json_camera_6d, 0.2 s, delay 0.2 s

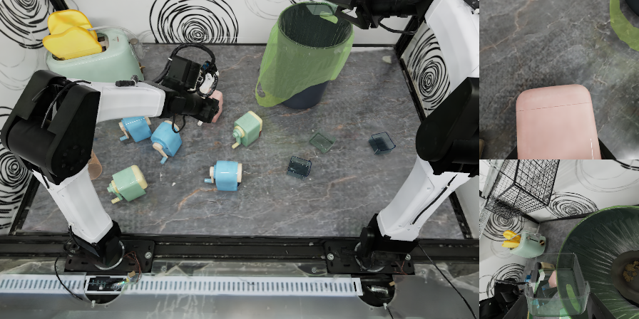R 213 -345 624, -73 -28 62, 61 14 78, 54. L -94 -156 828, 32 -10 94, 87 44 -24, 56. Camera 703, 0 -49 -87
{"right": {"position": [0.213, -0.345, 0.624], "rotation": [0.307, -0.949, -0.074, 0.612, 0.137, 0.779], "gripper": 0.054}, "left": {"position": [-0.094, -0.156, 0.828], "rotation": [0.388, -0.892, -0.230, 0.865, 0.439, -0.243], "gripper": 0.056}}

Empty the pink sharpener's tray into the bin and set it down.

{"right": {"position": [0.214, -0.352, 0.621], "rotation": [0.283, -0.951, -0.127, 0.622, 0.081, 0.779], "gripper": 0.050}, "left": {"position": [-0.094, -0.156, 0.828], "rotation": [0.389, -0.892, -0.231, 0.865, 0.440, -0.243], "gripper": 0.040}}
